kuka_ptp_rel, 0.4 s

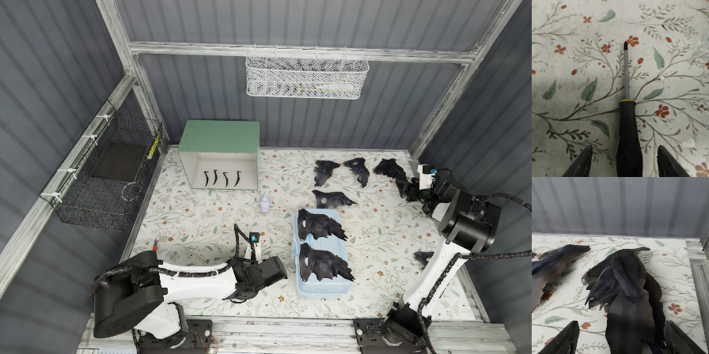R joints -36 133 74 32 -46 -15, 520 -521 51, 92 23 -32, 21 -97 -10, 68. L joints -68 84 37 -22 -32 -58, 188 84 46, 60 -7 -80, -7 -100 3, 50. Camera -114 58 877, 62 -1 -78, -1 -100 1

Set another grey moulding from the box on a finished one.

R: PTP_REL {A1 -0.01, A2 -9.56, A3 -4.19, A4 -17.73, A5 -3.85, A6 -11.63}
R: GRIP(68.3)
L: PTP_REL {A1 10.59, A2 -3.08, A3 -2.23, A4 9.21, A5 13.14, A6 13.05}
L: GRIP(49.7)
